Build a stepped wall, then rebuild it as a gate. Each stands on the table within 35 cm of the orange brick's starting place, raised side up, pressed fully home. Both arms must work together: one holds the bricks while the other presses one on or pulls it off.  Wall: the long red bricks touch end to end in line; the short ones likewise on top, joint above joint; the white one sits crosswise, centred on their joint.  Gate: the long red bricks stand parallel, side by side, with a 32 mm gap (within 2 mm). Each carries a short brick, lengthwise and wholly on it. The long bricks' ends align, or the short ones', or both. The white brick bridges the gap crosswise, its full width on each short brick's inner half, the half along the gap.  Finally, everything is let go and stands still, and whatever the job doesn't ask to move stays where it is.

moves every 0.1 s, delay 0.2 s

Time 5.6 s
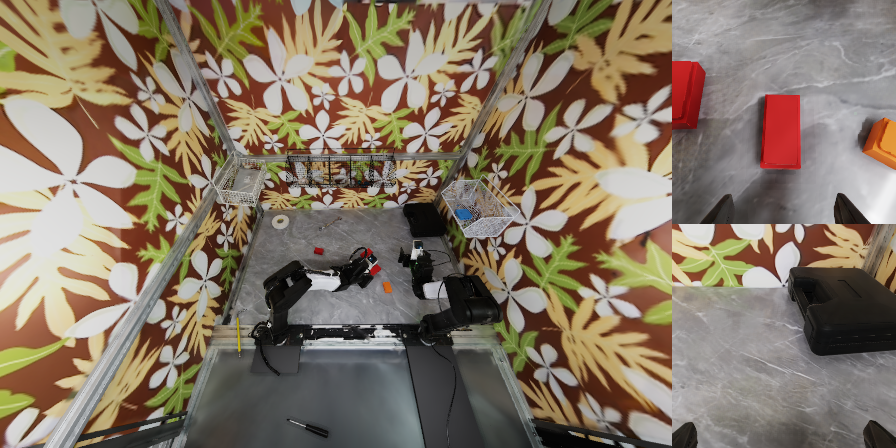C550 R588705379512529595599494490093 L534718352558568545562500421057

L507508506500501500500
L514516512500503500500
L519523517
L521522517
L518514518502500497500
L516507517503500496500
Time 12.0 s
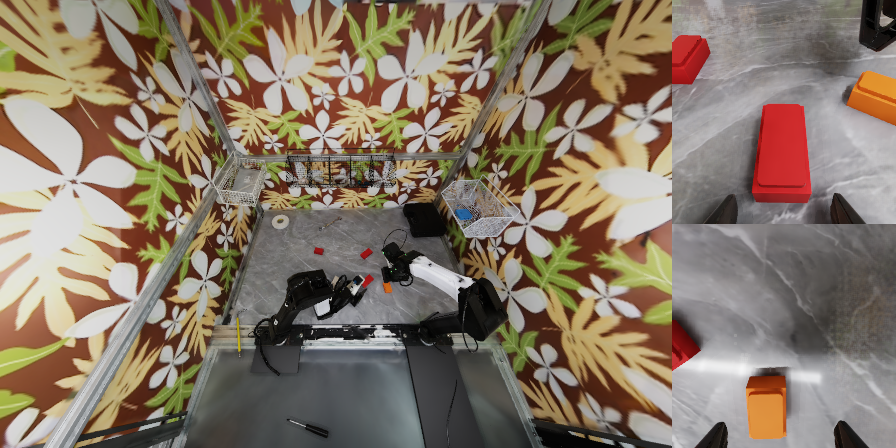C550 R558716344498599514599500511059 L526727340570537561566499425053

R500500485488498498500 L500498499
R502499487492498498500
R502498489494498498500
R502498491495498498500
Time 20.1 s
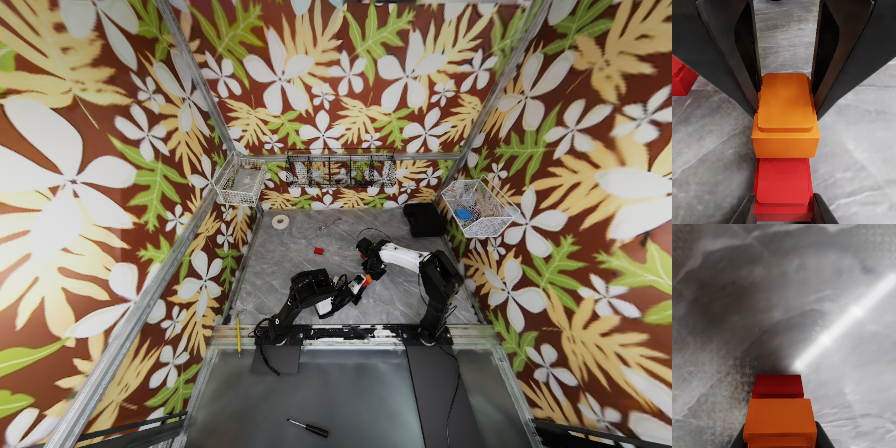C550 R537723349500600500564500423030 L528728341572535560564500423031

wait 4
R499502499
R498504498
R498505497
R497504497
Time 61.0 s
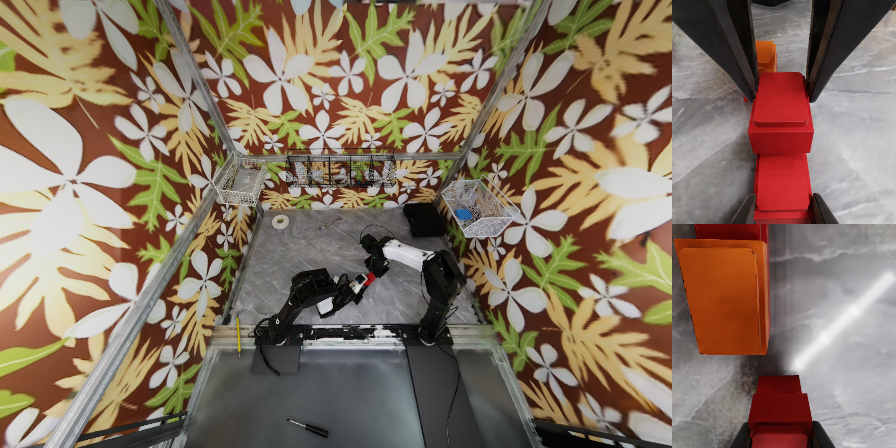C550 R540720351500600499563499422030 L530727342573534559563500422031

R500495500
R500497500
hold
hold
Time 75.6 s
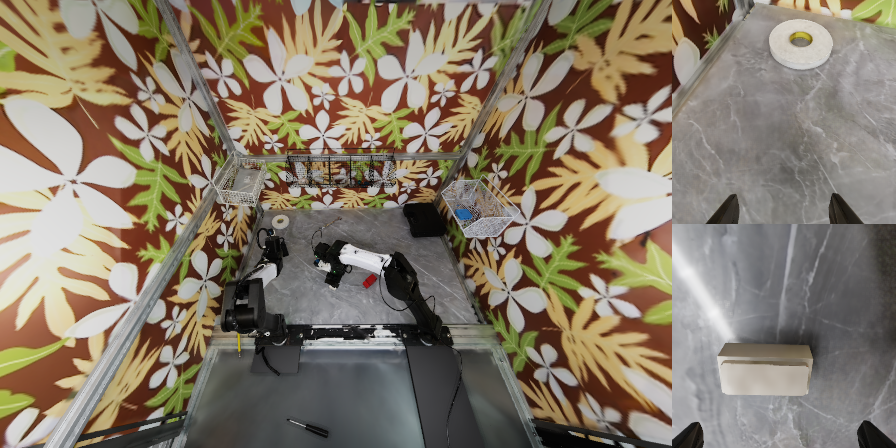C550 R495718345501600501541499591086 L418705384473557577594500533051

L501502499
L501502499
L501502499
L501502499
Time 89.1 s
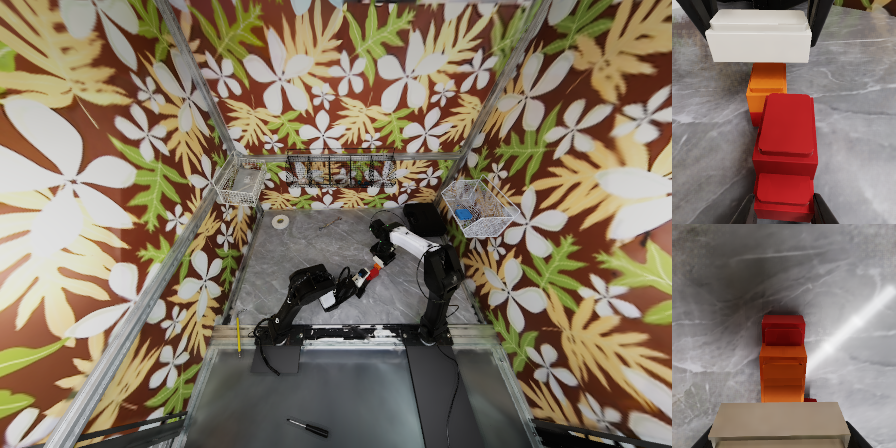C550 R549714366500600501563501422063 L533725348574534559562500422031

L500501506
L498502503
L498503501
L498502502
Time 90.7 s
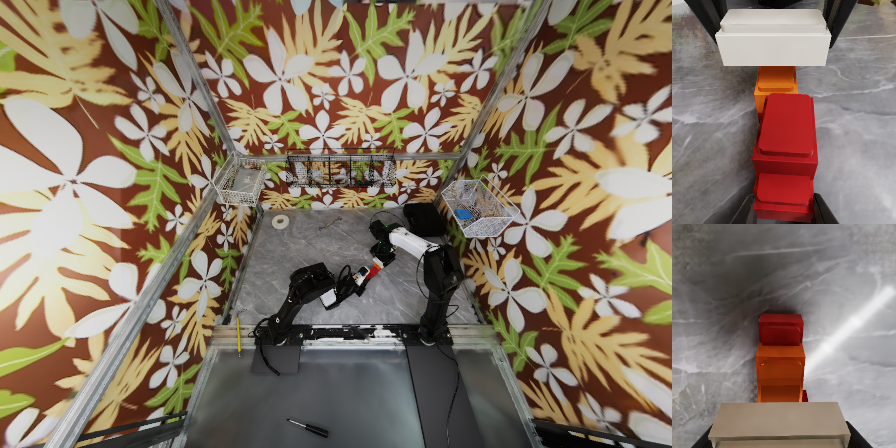C550 R549715365500600500564500423063 L533727351573535559563501422031

R496505500 L501501505500496499490
R496505498 L501500505500497499490
R496505498499500501490 L501501505500497499490
R497503500 L501503504500497499490
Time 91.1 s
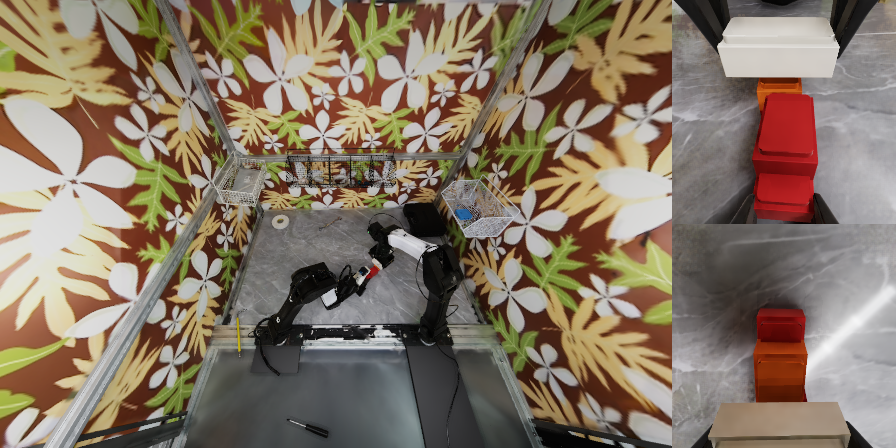C550 R547717363500600500564500423063 L533728351572536560564501423031

R498502500 L500503504500497499490
R498502500 L499502503
R498502500 L498502502
R498502499 L498502502
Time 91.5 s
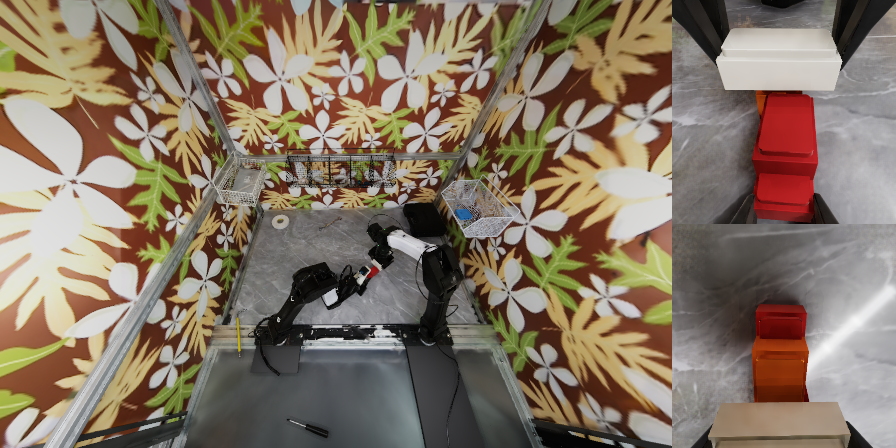C550 R547717363500600500564500423063 L534728352572535560564501423031

R498502499 L498502502
R498502499 L498502502
R498502499 L498502502
R499502499 L498502501
R499502499 L499502501
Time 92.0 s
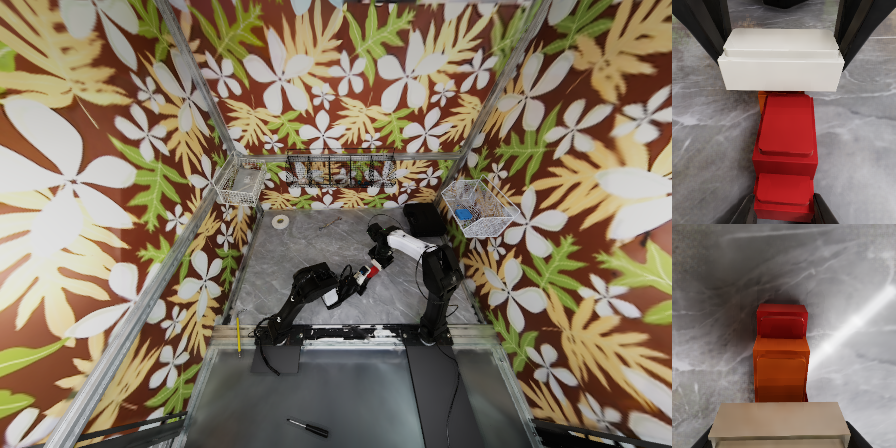C550 R547717364500600501564500423063 L534728352571534561565501424031

L499502500
hold
hold
hold
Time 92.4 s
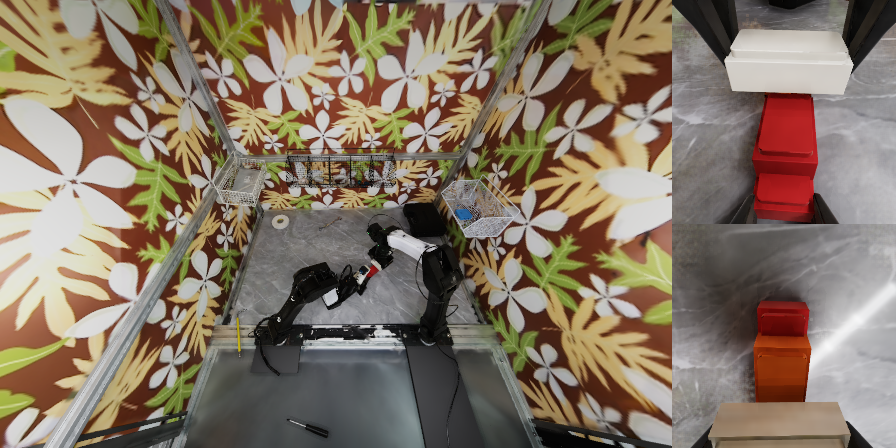C550 R547717363499600500564501423063 L534728353570534562566500425031

hold
hold
hold
hold
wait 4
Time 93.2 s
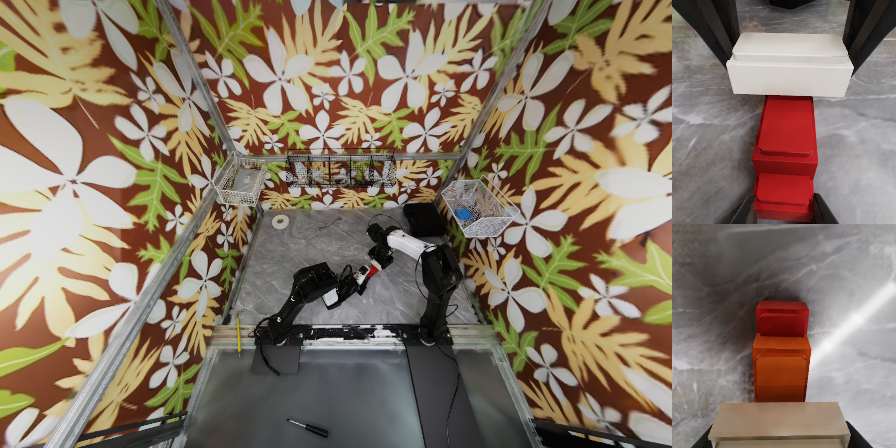C550 R546718363499600500564500423063 L534728353570534562566500425031

R500502499500501499490
R499504498
R499505498
R499505498
R500503500501502500490
R500502500
R501503500500501499490
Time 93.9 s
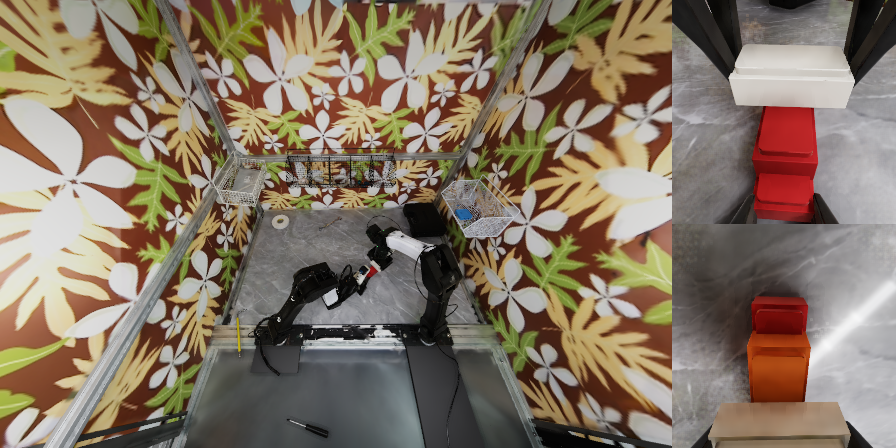C550 R546719362500600499563500422063 L534728353570534562566500425031

R501505499
R501504499500498499490
R500504499500496499490
R500504499500501499490
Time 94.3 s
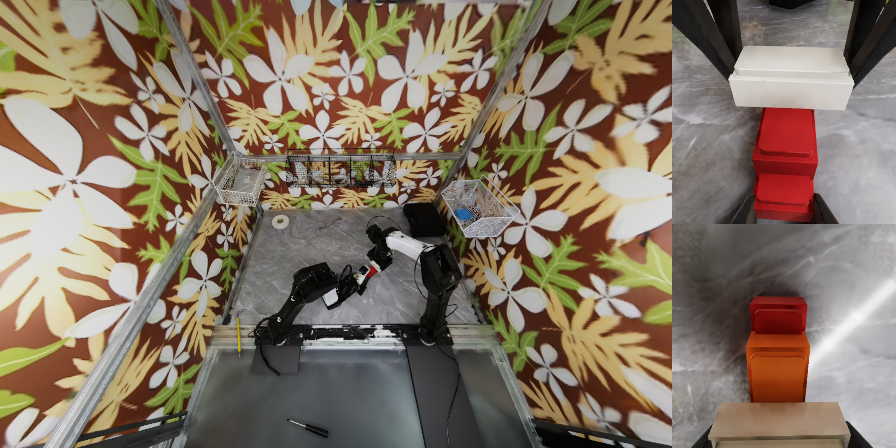C550 R546719362500600499563500422063 L534728353570534562566500425031

R499504499500507499490
R498504499500500499490
R498504499500493499490
R498505499499497500490
R498505499499505500490
R498505499499500500490
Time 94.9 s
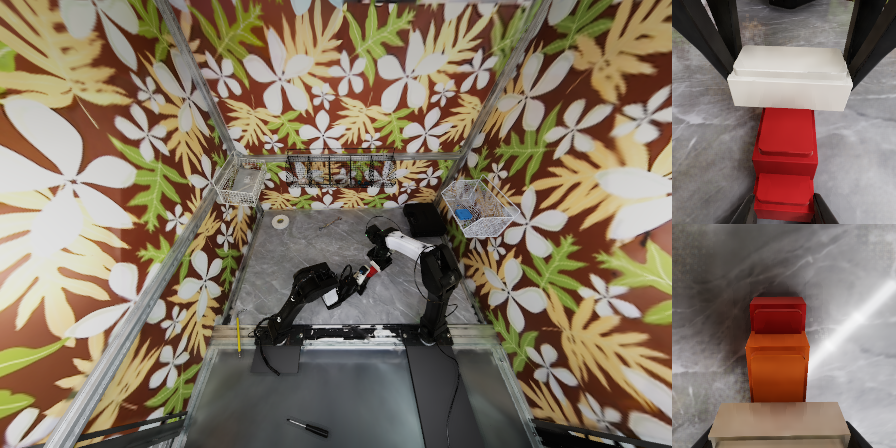C550 R546719362501600500562500421063 L534728353570534562566500425031

R498506499498494500490
R498507499498497500490
R499508498498503500490
R499509498498500500490
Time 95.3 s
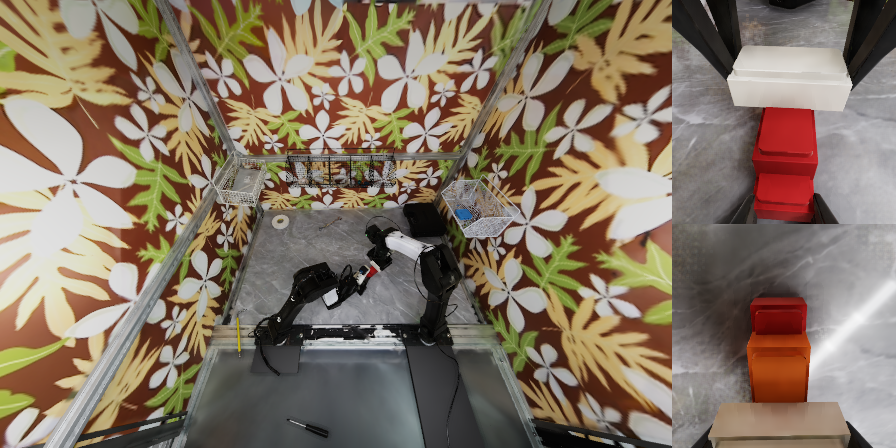C550 R546719363501600500561500421063 L534728353570534562566500425031

R500510497497496500490
R500511496497498500490
R501512495497501499490
R502514494496500500490
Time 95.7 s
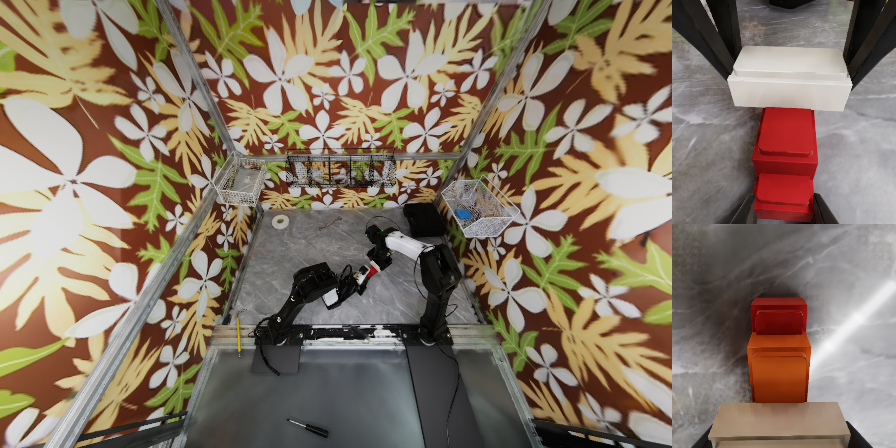C550 R546719363501600500562500421063 L534728353570534562566500425031

R503515493494499501490
R503515492493499502490
R504515491492499503490
R503515490492499502490
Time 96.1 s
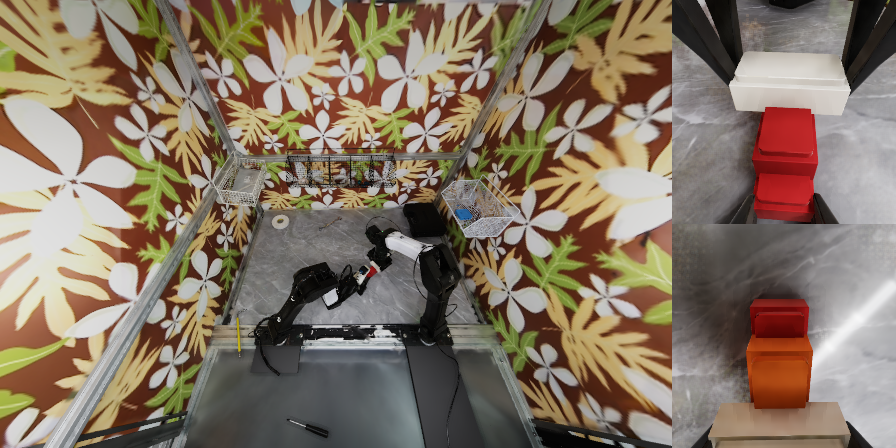C550 R546720363501600500561500421063 L534728353570534562566500425031

R503514490493499502490
R504514491497499496490
R504514491501498491490
R505514492500499491490
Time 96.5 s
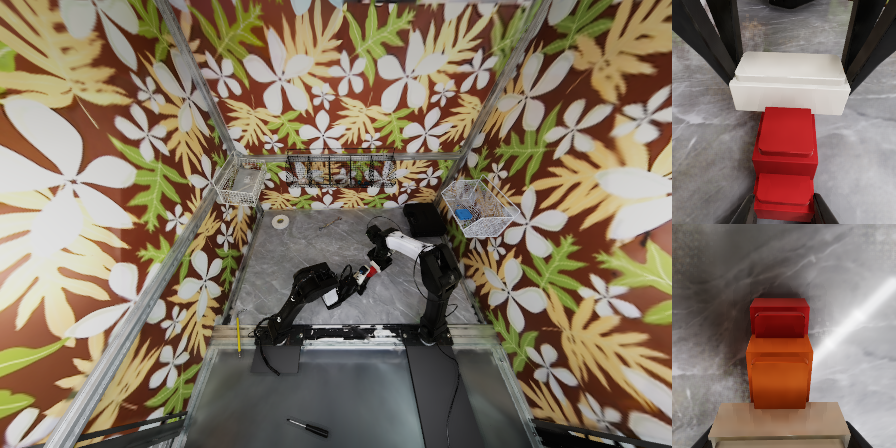C550 R546720363499600499561500421063 L534728353570534562566500425031

R505514491499499493490
R504515491494499499490
R504515491491499504490
R504514491492499503490
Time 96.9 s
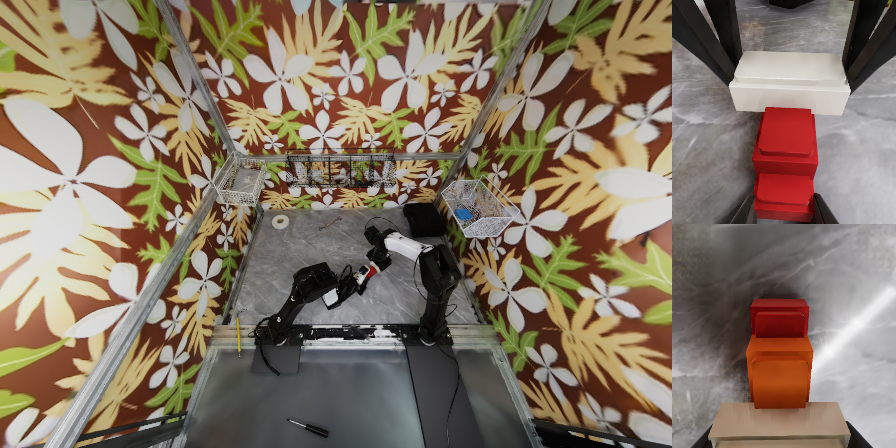C550 R546720362503600502562500421063 L534728353570534562566500425031

R503512492494499500490
R502508493496499499490
R502504496497499500490
R501505496497499500490
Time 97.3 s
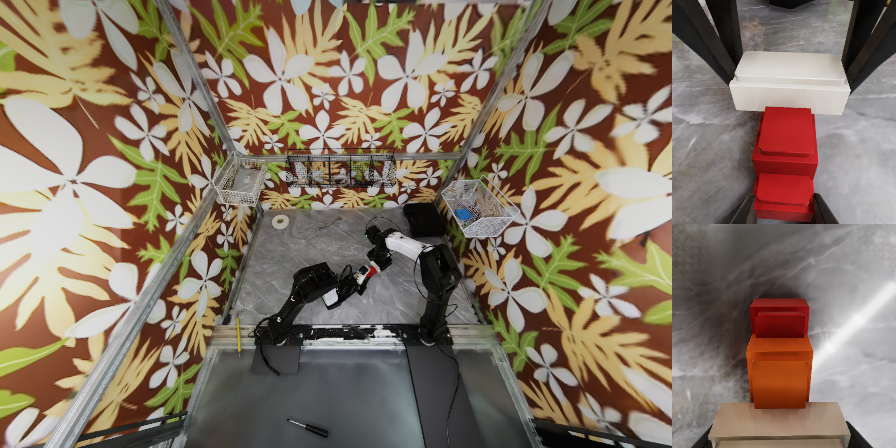C550 R546720363501600501562500421063 L534728353570534562566500425031

R501505496497499500490
R501505495497499500490
R501505495497499500490
R501505496
R501505496
R502505496
R502504496
R502505496
R502504496
R502504496
R502504496
R502504496
R502504496498500499517 L499500500499500500517
R502504496498500499517 L500499500500500500517
R502504496498500499515 L500498500500500500516
R501497501 L502494501
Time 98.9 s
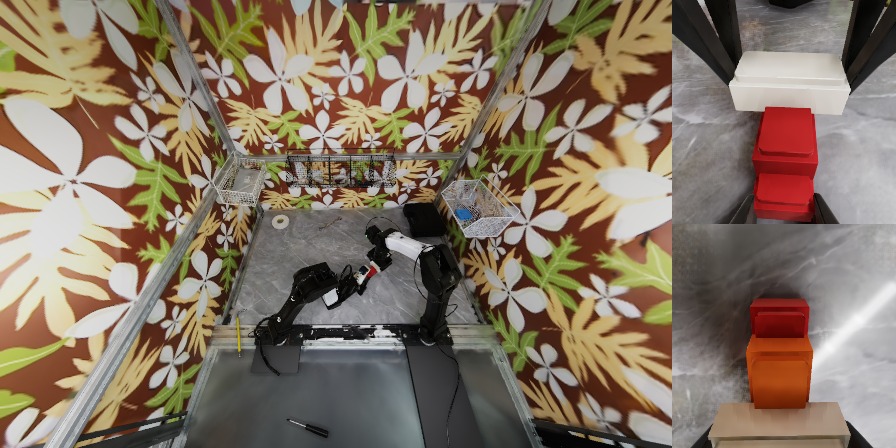C550 R546722361501600498562498422077 L533730353569536562566501425046

R500488507503500503500 L503493502501502498500
R500485509502499505500 L505492504502504498500
R499483510502499506500 L507491504502506497500
R499480511502499507500 L508490505502507497500
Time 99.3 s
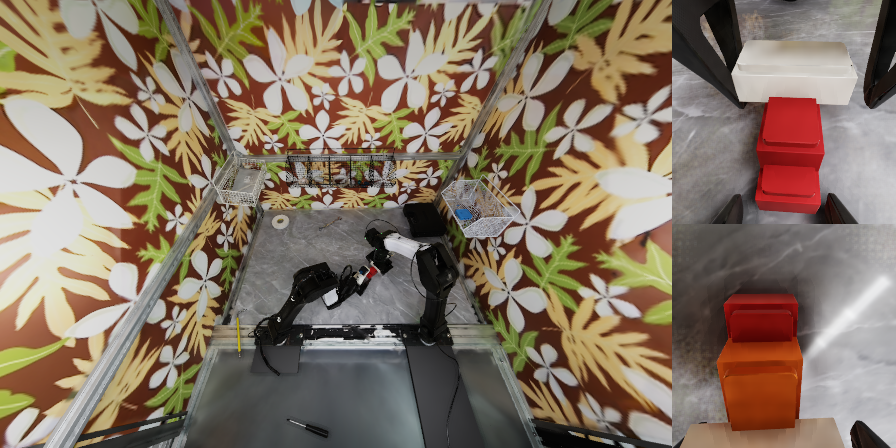C550 R546724360501600495563495422078 L533730353570536562566501425047

R497481511503499506500 L508490505502506497500
R497485509504499505500 L508492504502504497500
R497488508504499503500 L507493503502503497500
R497488507504500502500 L507492503502502497500
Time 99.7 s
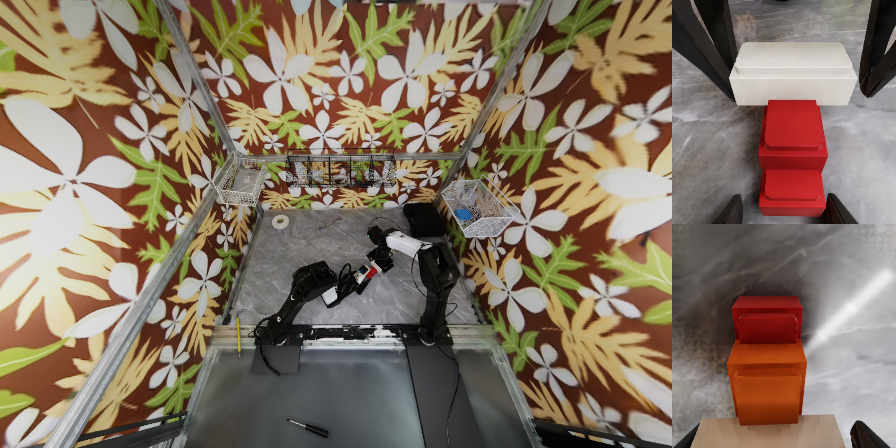C550 R547722361497600493563496423078 L534730353572536559563501422047

R498488508505500502500 L507492503502502497500
R498488508505501502500 L507492503502502496500
R498488508505501502500 L506492503502502497500
R498488508505501502500 L506492503502502497500
R498489508504501502500 L506492503502502497500
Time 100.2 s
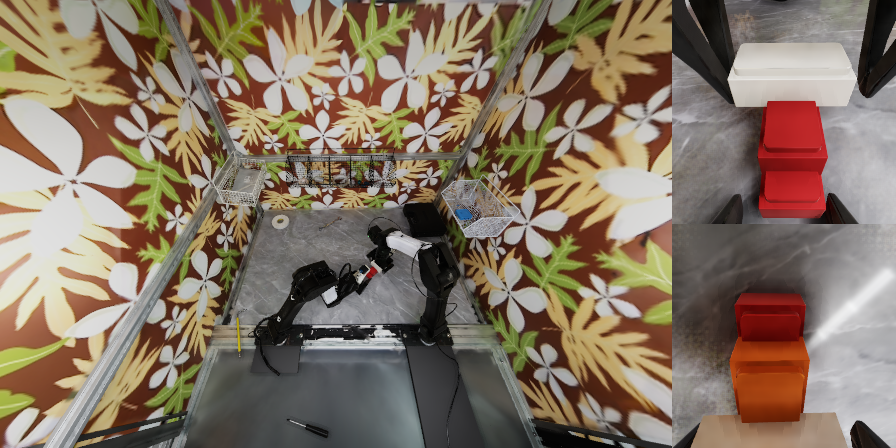C550 R546722361496600492564496423078 L534730353573537558562501422047

R498490507504500502500 L505493502502501497500
R499493506503500501500 L504493502502500497500
R500497503 L503493502502500497500
L502493502502500497500
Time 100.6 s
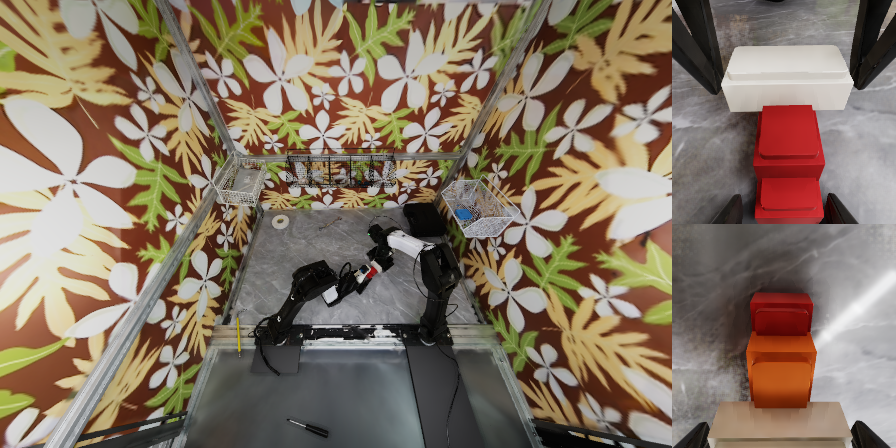C550 R546720362495600496564500423078 L535730354574536557561500421047

L502493502502500497500
L502493501502500497500
L501493501
L501493502
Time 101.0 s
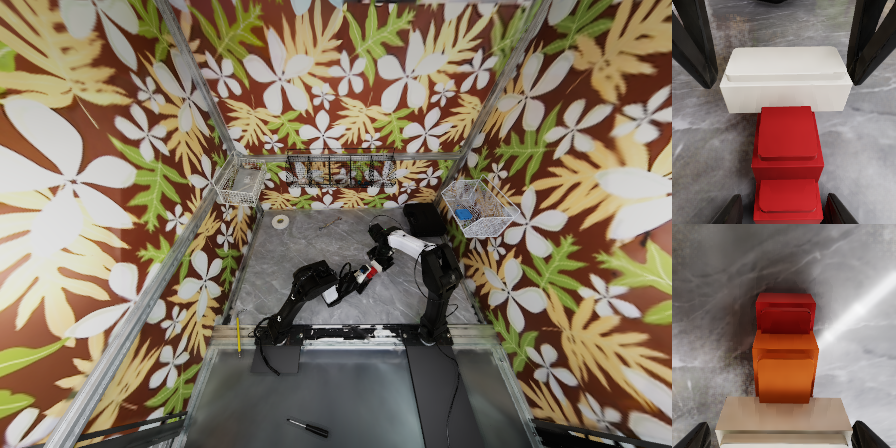C550 R546719362494600496564501423078 L535730354574536557561500421047

L501494502
L501495501
L500496501
L500497501
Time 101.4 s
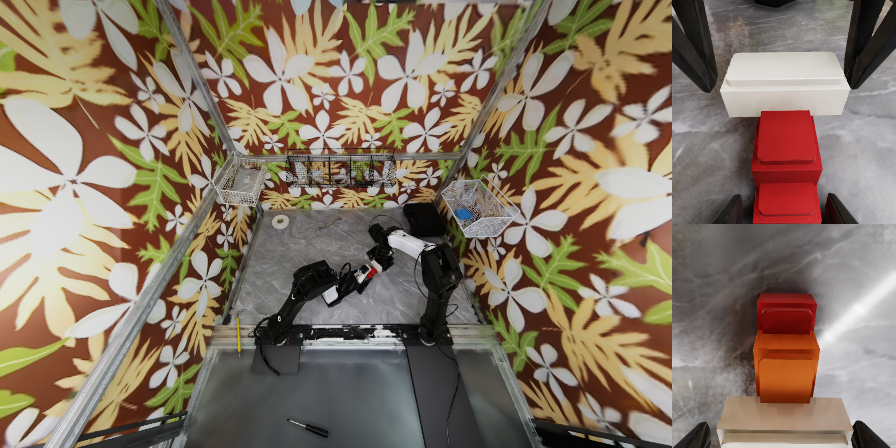C550 R546719363494600496564501423078 L535729354575534557561500420047

hold
hold
hold
R502500500 L501500500500499500500
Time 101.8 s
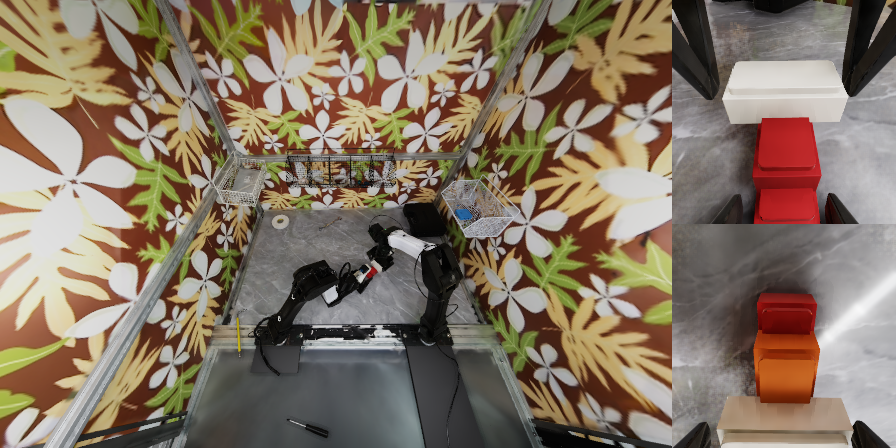C550 R546719363494600496564501423078 L535728354575533557561500420047

R504499500 L502500500501498499500
R504499500 L502500500501498499460
R503499500 L502500500500498500460
R501499499 L501500501500498500470
L501500501500498500470
R501499499500500500460 L501501501500499500470
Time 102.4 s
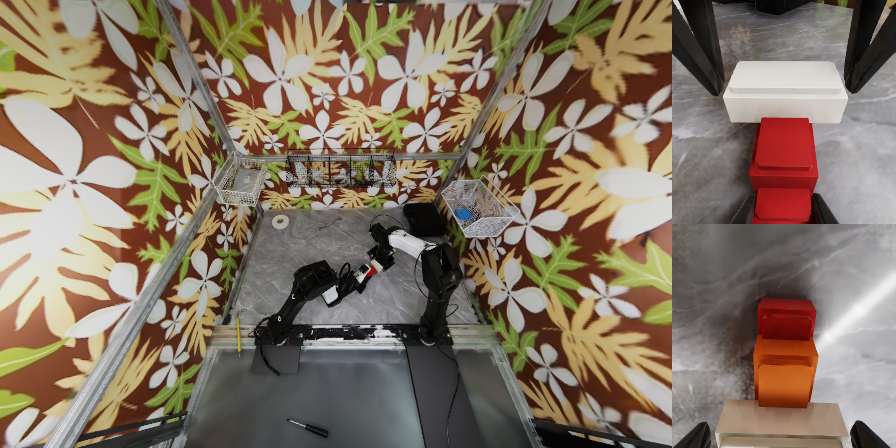C550 R547719363494600496564501423078 L535728354575532558561500421031

R501499499500500500460 L502502500
R501499498499500500460 L502502499
R501499497499500500460 L501502499
R501499497499500500460 L501502499
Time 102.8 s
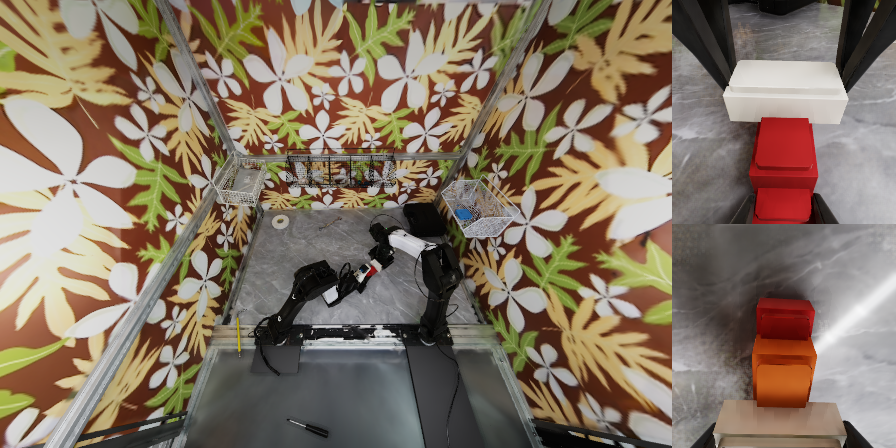C550 R547719363494600497564501423063 L535728355574532559562501422031

R501499497 L501502499
R502503496 L501502499
R503507494 L501502499
R503508494495500505490 L501502499
R504509494490500511490 L500502499
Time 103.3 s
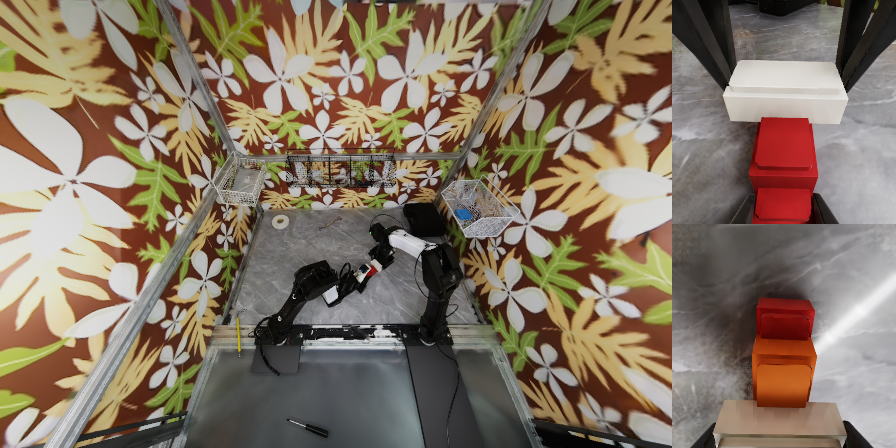C550 R547719363494600497564501423063 L536728355574532559562501422031

R503509495486500515490 L500502499
R502508495483499517490 L498503499
R501508496482498517490 L497503500
R501508497482498518490 L497503500
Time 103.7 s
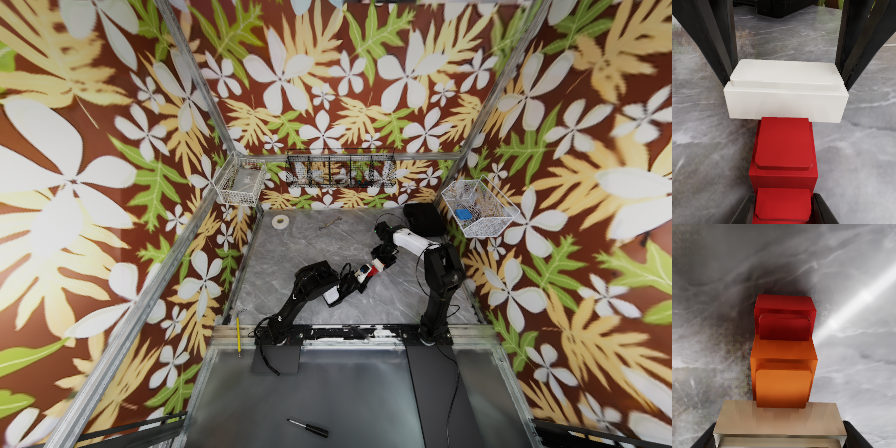C550 R548719363483598491563504422063 L536728355575531559562501421031

R501508497482499518490 L497504500
R501509497482499518490 L497504500
R499508496481498519490 L498502500
R497507494481497520490 L498502499
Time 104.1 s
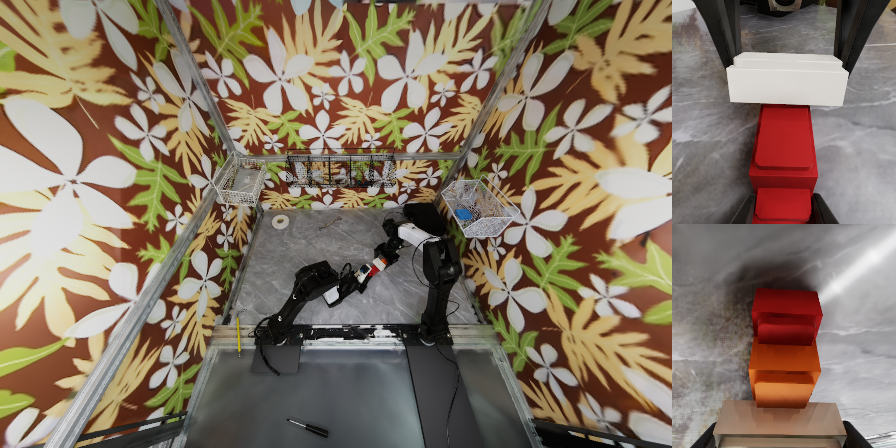C550 R550718365465591476562503422063 L536728355575531559562500421031

R495503495485497515490 L498502499
R493499496490498509490 L499502499
R494495496494498505490 L499502499
R495492496494499503490 L499502499
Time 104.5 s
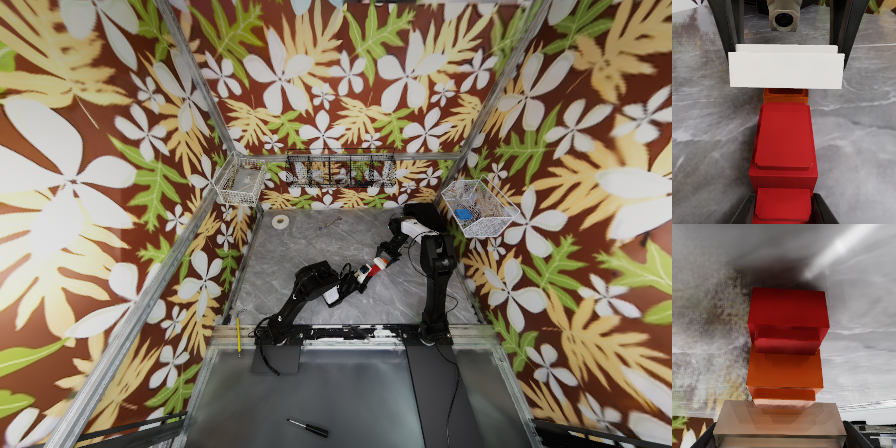C550 R551718366454582465563502423063 L536728354575531559562500421031

R495492495494500503490 L499502499
R495493495494500503490 L499502499
R495494494494501503490 L500502499
R496494494499501497490 L500502499
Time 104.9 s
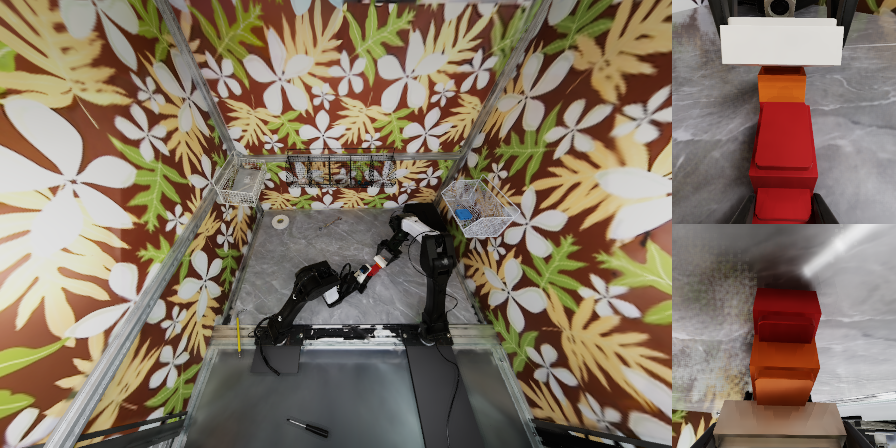C550 R551715366454581464564503423063 L536728354575531559562500421031

R496493495504501492490 L500502499
R496494496504501492490 L500502499
R496494497507501490490
R498498498509502487490
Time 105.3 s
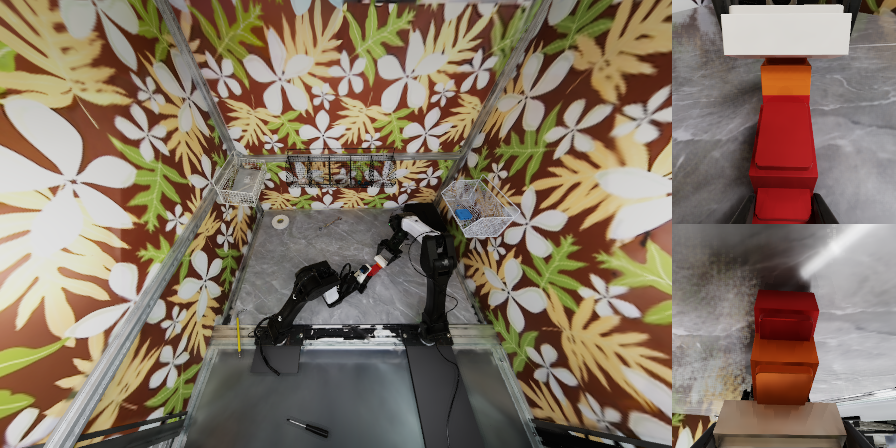C550 R551713366457584465565502424063 L536728354575531559562500421031

R499502498506503489490
R498502499504503493490
R498504502501503497490
R499506500
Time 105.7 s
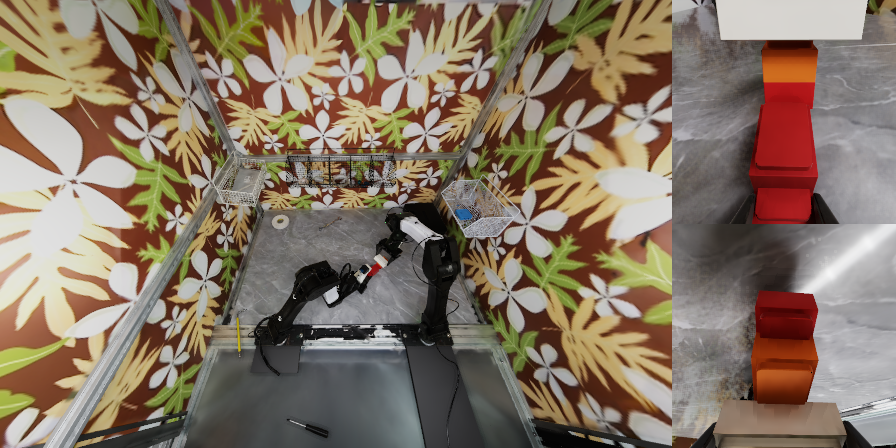C550 R550710365466590473565502424063 L536728354575531559562500421031

R498505499
R497505498
R497504498
R498504498
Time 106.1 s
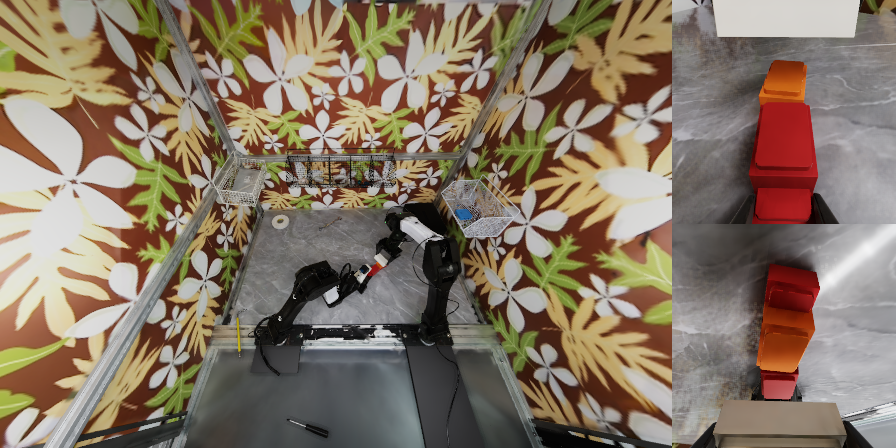C550 R551710366468591475564501423063 L536728354575531559562500421031

R498502499
R498501499
R498501499
hold
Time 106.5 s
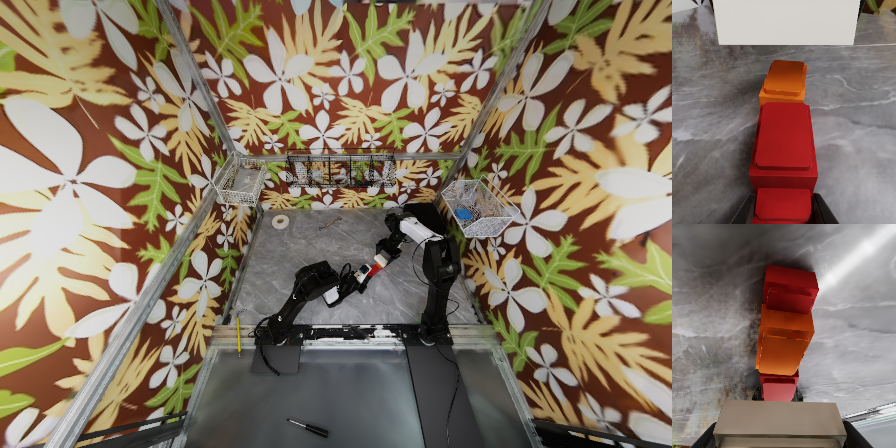C550 R550711365468591474563501423063 L536728354575531559562500421031

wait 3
R501500501501501498490 L499498500
R503499501503502496490 L497495500499502500490
R505496503505503494490 L495490502
R509493505506503493490 L492486503499503501490
R511489511508504492490 L490485510500504500490
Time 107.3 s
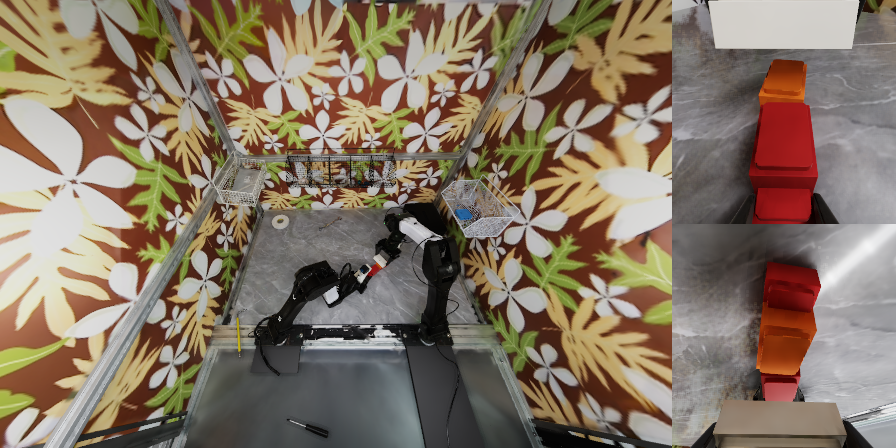C550 R550712365469591474562499422063 L536728354575533558561500421031

R511488514509504492490 L490485516501504499490
R510490517509504491490 L492485521502504498490
R509491520510504491490 L493484523503504497490
R508490523511504491490 L497484523503504497490
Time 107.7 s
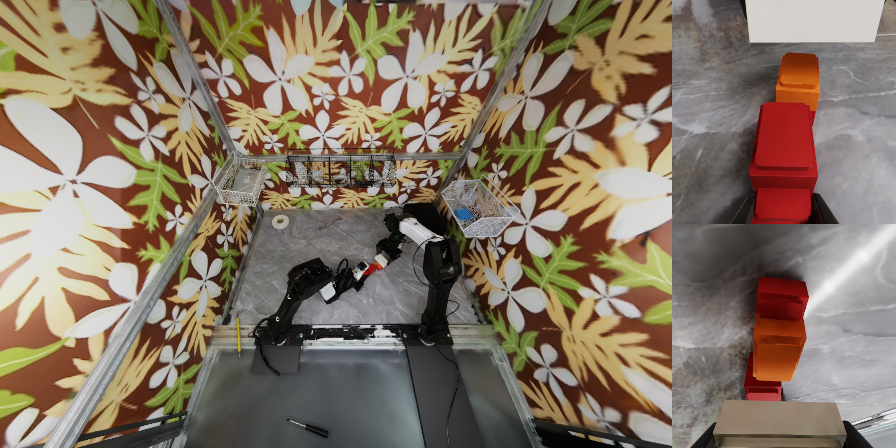C550 R552711366473594478560498420063 L532727357575537555559499419031

R508491524511504491490 L499483524503504497490
R508492524510504491490 L507483523504504497490
R508494525510504491490 L514484521504504497490
R508496524509504491490 L520484520504504496490
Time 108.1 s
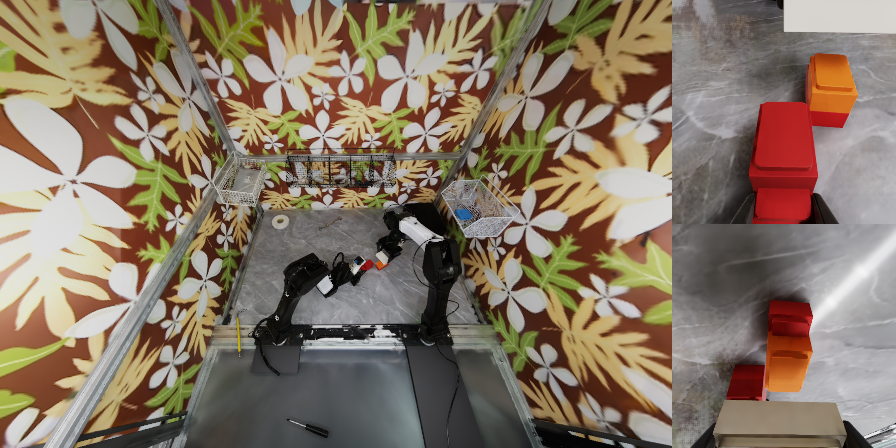C550 R553710370479597484557499418063 L529727363576539552557498418031

R508498523508504490490 L524485519504505496490
R507500519506503492490 L519486515505504495490
R506501516506503492490 L515486512505504495490
R506502514506504491490 L513486510505504495490
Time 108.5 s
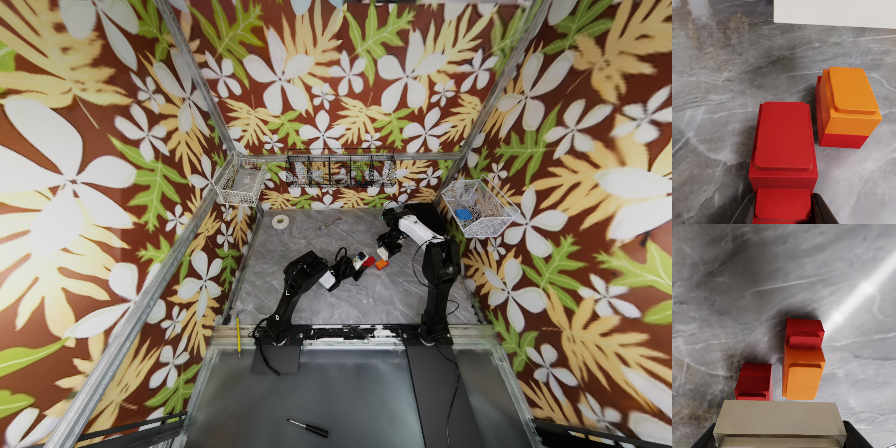C550 R555709374485599491554501416063 L533727368577541550555498417031

R503504511505503492490 L512486509505503495490
R500507508504502494490 L510486508505503494490
R501507507503502496490 L508487506506502494490
R502508506502501496490 L508487509506502494490
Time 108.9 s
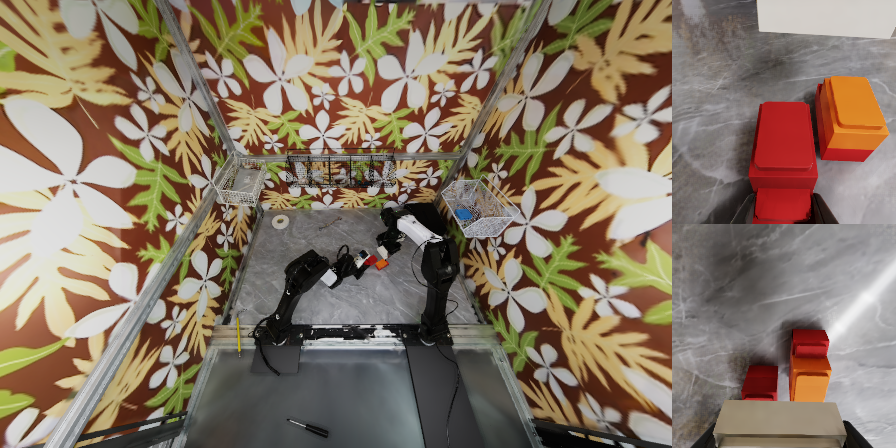C550 R555709376490599495552501415063 L535727369577541548553498415031

R503509504501501497490 L509488512506502494490
R502509503501501497490 L510488514506502494490
R502509502501501497490 L509489515505501495490
R502508502501501497490 L508490514505501495490
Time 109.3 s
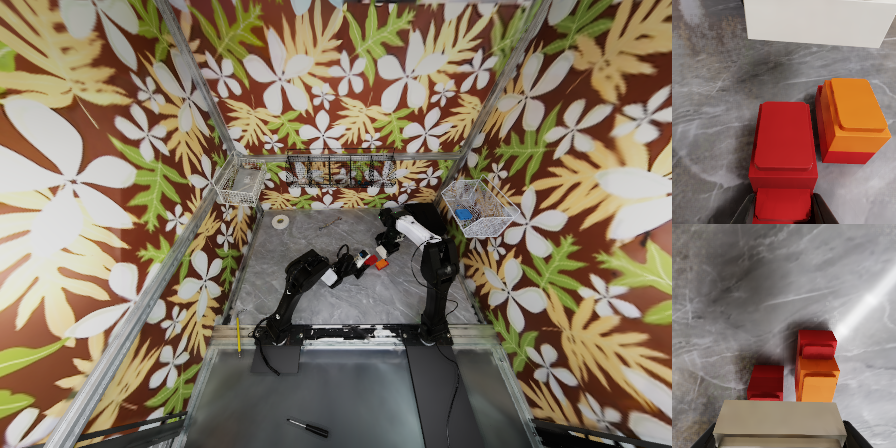C550 R554710377490599496552502414063 L535727370578541547553498415031

R502506503501500497490 L507490513505501495490
R503505504501500497490 L507490512505501495490
R504504504501500497490 L506490510505501495490
R504504504501500497490 L506490508505500496490
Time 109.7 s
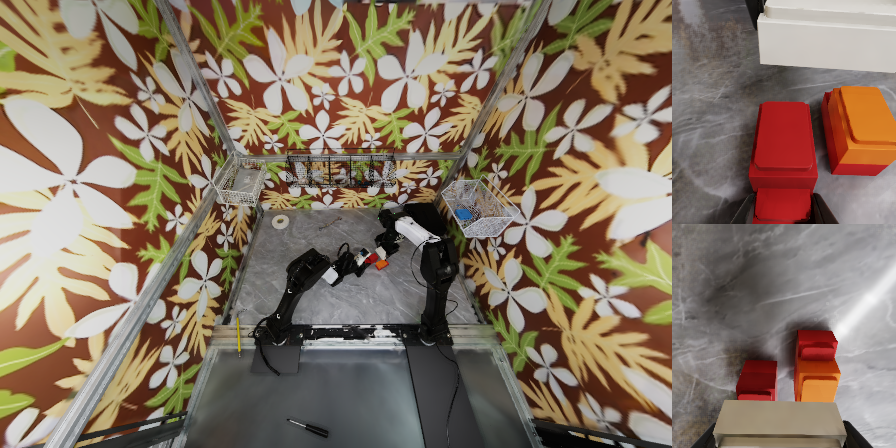C550 R553711376491599496551501414063 L536727372579540547552498415031

R504504504501500497490 L505490508505500496490
R503504504501500497490 L505490508505500496490
R502503503 L505490507505500496490
R501502502 L504490507505500496490
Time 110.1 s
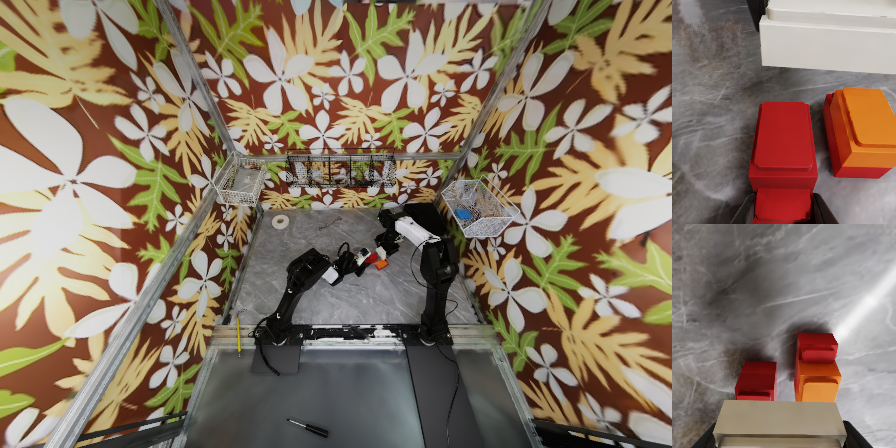C550 R554711377492600497551501414063 L537727372579540547552498415031

L503490506504500496490
L503490505504500496490
L503490504503500497490
L503490502503500497490
